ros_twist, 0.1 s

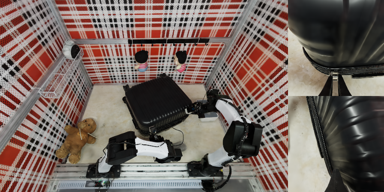R 312 -242 163, 19 63 -75, 93 13 34, 0. L 182 13 110, 83 28 -49, 31 -95 -1, 8. Camera -121 55 878, 64 0 -77, -1 -100 -1

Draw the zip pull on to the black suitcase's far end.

right_twist: {linear: {x: 0.001, y: -0.003, z: 0.005}, angular: {x: -0.04, y: -0.01, z: 0.00}}
right_gripper: {position: 0.000}
left_twist: {linear: {x: 0.001, y: 0.003, z: 0.000}, angular: {x: -0.01, y: 0.01, z: -0.03}}
left_gripper: {position: 0.000}
